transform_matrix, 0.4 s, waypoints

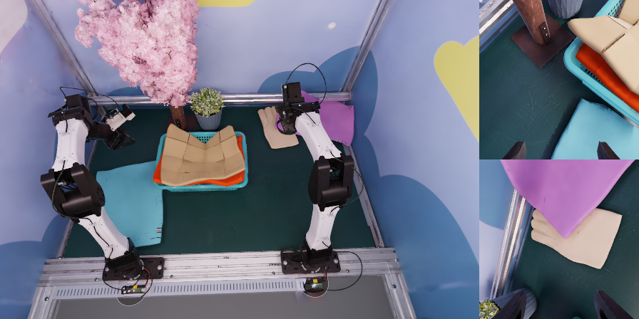R 498 -256 199, 60 -6 -79, -76 -36 -55, 64. L 428 343 202, 42 -45 -79, -77 -63 -5, 64. Camera -189 -40 984, 54 -3 -84, -4 -100 1
right matrix: 0.249 -0.757 0.604 0.498 -0.933 -0.356 -0.061 -0.256 0.261 -0.548 -0.794 0.199; gripper: 0.064
left matrix: 0.474 -0.774 0.420 0.428 -0.630 -0.631 -0.453 0.343 0.616 -0.049 -0.787 0.202; gripper: 0.064

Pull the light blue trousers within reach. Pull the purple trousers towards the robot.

right matrix: -0.098 -0.857 0.507 0.530 -0.992 0.045 -0.115 -0.311 0.076 -0.514 -0.854 0.158; gripper: 0.065
left matrix: 0.190 -0.971 0.147 0.408 -0.837 -0.239 -0.493 0.362 0.514 -0.029 -0.858 0.170; gripper: 0.065
